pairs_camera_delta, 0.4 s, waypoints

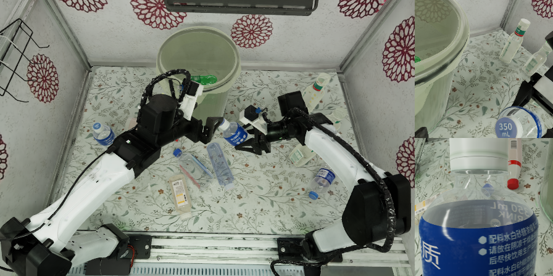R 103 3 764, -87 20 45, 14 -78 61, 59. L -4 -69 672, 67 -38 64, 74 47 -48, 93. Camera 860, 2 -44 -90

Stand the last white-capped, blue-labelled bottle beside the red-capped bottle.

R: position x=+0 y=+0 z=+0 grip=-16 | L: position x=+19 y=+81 z=+33 rotation rx=-20.5 ry=+19.7 rz=-14.3
